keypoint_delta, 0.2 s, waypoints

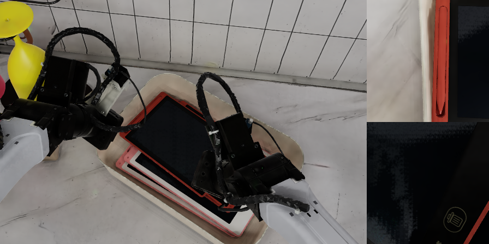R 58 719 295, -26 89 36, 90 36 -24, 43. L -134 690 403, 34 82 46, 81 -1 -59, 3. Camera 766, 1 86 51, 100 -1 0

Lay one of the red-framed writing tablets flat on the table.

R488490494485471530493482545 L500500500496500503504500497
